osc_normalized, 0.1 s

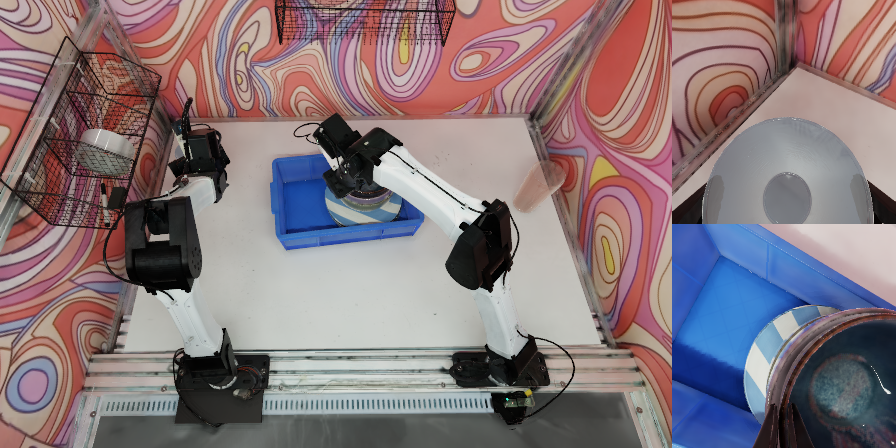R 399 33 160, 41 14 -90, 54 -83 12, 6. L 513 420 118, 69 52 -50, 59 -81 -2, 89. Camera -113 47 896, 48 1 -88, -1 -100 -1

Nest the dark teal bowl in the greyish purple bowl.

[-0.005, 0.005, -0.001, 0.000, 0.000, 0.000, 1.00, 0.002, -0.001, 0.000, 0.000, 0.000, 0.000, -1.00]
